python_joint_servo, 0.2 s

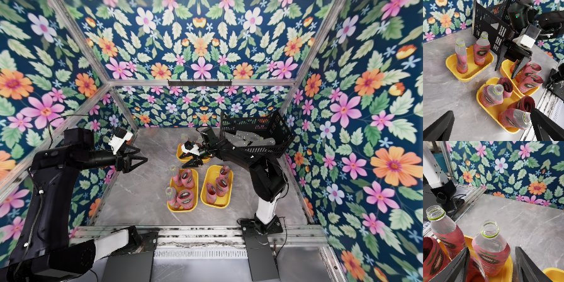R joints 32 105 77 -12 -67 -38, 297 57 223, -23 94 -26, 97 24 0, 53. L joints 10 74 89 -77 53 40, 274 212 344, 39 -74 -55, -77 -59 25, 85. Camera -56 -50 803, 63 -7 -78, -11 -99 0
right.servo_j([0.562, 1.838, 1.343, -0.201, -1.169, -0.670])
right.gripper.move(0.053)
left.servo_j([0.176, 1.295, 1.547, -1.345, 0.931, 0.706])
left.gripper.move(0.085)

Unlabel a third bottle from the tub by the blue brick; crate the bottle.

right.servo_j([0.562, 1.838, 1.347, -0.214, -1.169, -0.679])
left.servo_j([0.211, 1.304, 1.499, -1.367, 1.079, 0.833])
left.gripper.move(0.086)
